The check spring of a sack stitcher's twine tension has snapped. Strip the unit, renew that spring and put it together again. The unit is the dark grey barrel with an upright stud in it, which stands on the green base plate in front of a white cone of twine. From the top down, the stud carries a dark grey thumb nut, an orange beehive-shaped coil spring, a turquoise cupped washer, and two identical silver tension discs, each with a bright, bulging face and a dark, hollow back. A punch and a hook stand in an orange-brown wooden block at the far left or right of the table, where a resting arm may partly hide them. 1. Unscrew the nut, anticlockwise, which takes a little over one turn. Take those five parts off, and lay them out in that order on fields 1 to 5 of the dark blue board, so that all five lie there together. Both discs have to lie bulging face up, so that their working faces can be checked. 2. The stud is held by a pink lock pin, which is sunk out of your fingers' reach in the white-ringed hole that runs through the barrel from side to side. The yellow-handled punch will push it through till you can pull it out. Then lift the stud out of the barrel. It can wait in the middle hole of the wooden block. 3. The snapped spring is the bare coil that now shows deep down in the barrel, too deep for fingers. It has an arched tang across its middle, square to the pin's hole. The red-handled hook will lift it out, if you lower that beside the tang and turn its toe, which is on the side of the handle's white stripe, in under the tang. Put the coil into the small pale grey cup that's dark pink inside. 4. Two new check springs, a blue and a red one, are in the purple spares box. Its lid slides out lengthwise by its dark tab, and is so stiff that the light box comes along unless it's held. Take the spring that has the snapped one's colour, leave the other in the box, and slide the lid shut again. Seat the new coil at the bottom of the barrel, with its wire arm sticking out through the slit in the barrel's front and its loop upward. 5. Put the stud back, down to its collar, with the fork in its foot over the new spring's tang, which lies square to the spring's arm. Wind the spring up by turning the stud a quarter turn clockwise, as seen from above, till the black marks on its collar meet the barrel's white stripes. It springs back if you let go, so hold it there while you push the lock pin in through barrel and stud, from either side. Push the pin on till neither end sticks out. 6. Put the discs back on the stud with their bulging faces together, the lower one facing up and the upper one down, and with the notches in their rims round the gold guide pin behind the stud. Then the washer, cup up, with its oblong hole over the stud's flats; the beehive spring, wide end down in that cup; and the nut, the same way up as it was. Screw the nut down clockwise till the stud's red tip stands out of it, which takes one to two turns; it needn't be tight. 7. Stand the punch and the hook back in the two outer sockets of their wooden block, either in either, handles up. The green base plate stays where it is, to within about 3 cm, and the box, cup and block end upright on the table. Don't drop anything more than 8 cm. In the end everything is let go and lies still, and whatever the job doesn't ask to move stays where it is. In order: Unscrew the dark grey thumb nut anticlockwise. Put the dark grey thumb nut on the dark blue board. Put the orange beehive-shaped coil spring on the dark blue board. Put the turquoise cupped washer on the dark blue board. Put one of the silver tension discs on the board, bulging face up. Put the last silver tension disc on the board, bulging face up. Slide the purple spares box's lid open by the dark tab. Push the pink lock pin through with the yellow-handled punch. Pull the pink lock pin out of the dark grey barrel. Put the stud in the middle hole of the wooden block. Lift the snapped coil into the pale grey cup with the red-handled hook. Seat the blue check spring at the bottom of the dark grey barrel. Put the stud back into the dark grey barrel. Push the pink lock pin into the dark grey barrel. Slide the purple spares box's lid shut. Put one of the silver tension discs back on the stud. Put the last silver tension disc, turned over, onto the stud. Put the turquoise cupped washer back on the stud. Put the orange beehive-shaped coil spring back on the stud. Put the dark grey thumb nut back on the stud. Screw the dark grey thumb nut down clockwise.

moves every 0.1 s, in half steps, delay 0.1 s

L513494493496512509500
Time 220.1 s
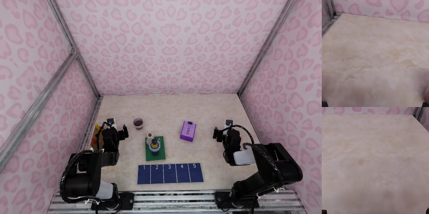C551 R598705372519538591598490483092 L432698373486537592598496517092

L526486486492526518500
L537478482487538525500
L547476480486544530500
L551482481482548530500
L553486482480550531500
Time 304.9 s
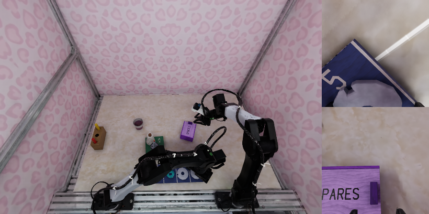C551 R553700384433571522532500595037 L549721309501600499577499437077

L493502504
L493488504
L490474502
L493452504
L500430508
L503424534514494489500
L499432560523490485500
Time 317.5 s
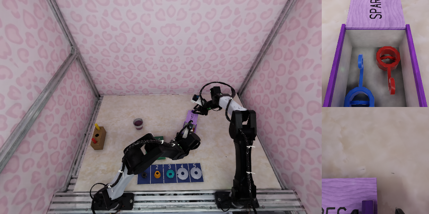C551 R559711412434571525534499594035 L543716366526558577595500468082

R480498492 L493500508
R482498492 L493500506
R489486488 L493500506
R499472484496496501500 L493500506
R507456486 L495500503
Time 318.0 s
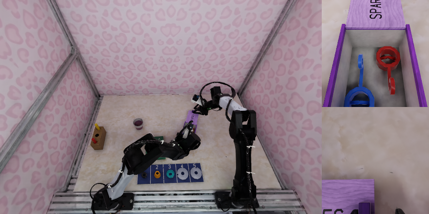C551 R558711411434571524533500594035 L543716366526558577595500468082

R514444489
R513442495
R509454494 L496500499500484500490
R509464494 L493500495500472500490
R509466496 L489500496500460500490
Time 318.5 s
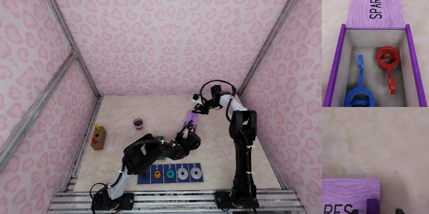C551 R558708410434572521532502595035 L543716366525559577595499470082

R508464498 L487502497502454500490
R508464500505502503500 L484506499504450501490
R508464500505502503500 L474514502505448503490
R508464500505502503500 L468518503503448505490
R504466499505500503500 L466518501504450507490
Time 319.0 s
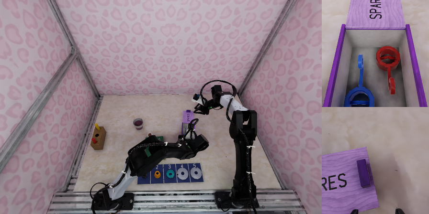C551 R559708409434572521532502595035 L543714364506561579600497494082

R498470500 L467516501506454507490
R496480499 L467514499508456507490
R494492501 L467516497508458509490
L469514499508460509490
L469514499506464511490
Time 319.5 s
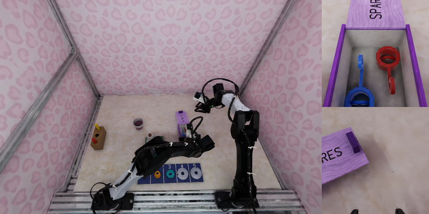C551 R559704409433571522532501595035 L541715364490562578599496515082

L469516497507466513490
R498504500 L469518497507468513490
R500504500 L468518495505470515490
R500506500 L472518496505474515490
R500506500 L475520497506478517490
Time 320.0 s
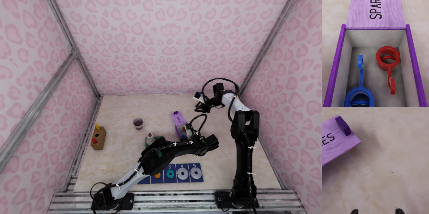C551 R559703409433571522532501595035 L541714364477562575594494534082

R500504500 L475520497506484517490
R500504500 L475520497506490517490
R500504500 L477520497504494518490
R500504500 L481518498506496517490
R500504500 L485518499505498515490
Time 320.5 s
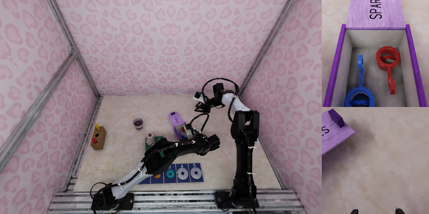C551 R559703409433571522532501595035 L539715364471562573592495540082

R500504500 L488516501505498513490
R500504500 L490512500502498508490
R500504500 L494508501
R500504500 L496506501
R500504500 L500504500
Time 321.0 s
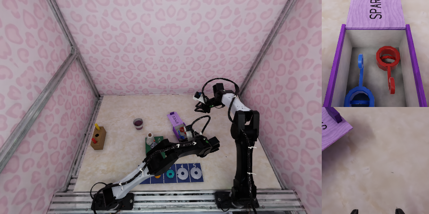C551 R559703409433571522532501595035 L538716364467558575591500541082

R502504500 L500504498
R500504500 L500504498
R500504500 L500504498
R500504500 L500504498
L502504498
L502504498
L502504498
L500504498
L500504498
L500504498498502500514
L500504498498502500511
L500504498498500500508
hold
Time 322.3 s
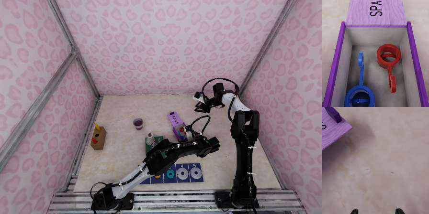C551 R559703410433571522532500595035 L538717364467559574591500541091

hold
L500496502
L500496502
L501496504
L501486496
L504476489
L505466487
L507458484
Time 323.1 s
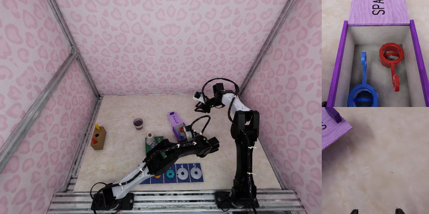C551 R559703410433571522532500595035 L537717363466559573591502541091

L513448483
L513440483
L496428491500502500500
L474426493493506506500
L445424500484512512500
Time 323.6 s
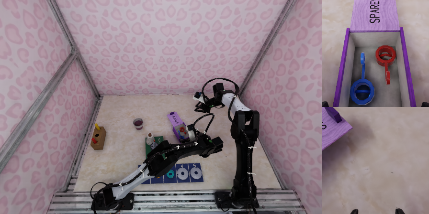C551 R559703410433571522532500595035 L538711360466559573592504540091

L433412502478520511500
L441416511481518506500
L443426519480522504500
L442444517477526507500
L454462506479524507500
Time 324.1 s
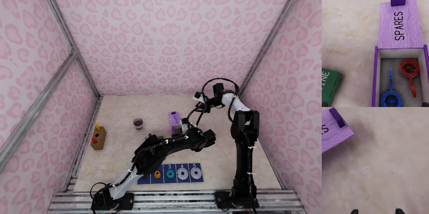C551 R559703410433571522532500595035 L524700360466566567594520528091

R480498476507496503500 L457456509478524505493
R463494453511490506500 L457454511478524505493
R457482444516488507500 L455456508480524504493
R443438453531486510500 L453454508480522504491
R434414461542484513500 L455454508480522504493
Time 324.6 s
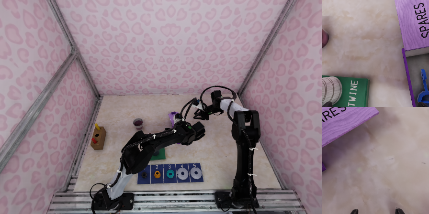C551 R555712398431571517529505596035 L513696362467573560594532513079

R433416455542482513500 L454456506480522504500
R447430471536486513500 L462462504484518503500
R448442466533486511495 L457464501484520503494
R446448459531486512495 L455464500483520506494
R441446443532484514500 L447462499481522506500
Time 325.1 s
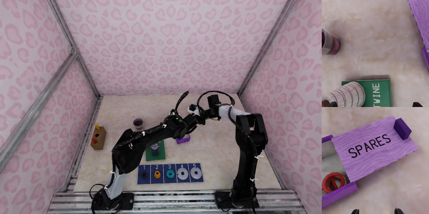C551 R546708389426565519520494598032 L505693364469578554593537500072

R446440460532486514500 L458462503486518503500
R445440463534488513500 L457464499484518503494
R444444461534488515500 L455466500483520506494
R439452444530486516500 L449468499481522508500
R448450458528488514500 L455468500485518505500
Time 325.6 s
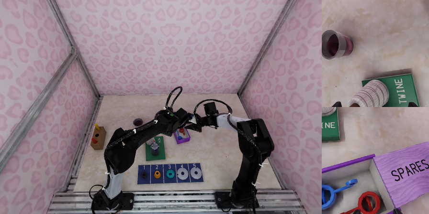C551 R536707374421558518510482598031 L495690365468583546589543485066

R449448462528490514493 L454466498485518505493
R446448460530490516493 L454466496483520506493
R439452446530488516500 L449464499483522506500
R448452458526490515500 L457464499486518503500
R449456462528490514500 L457464501488518503494
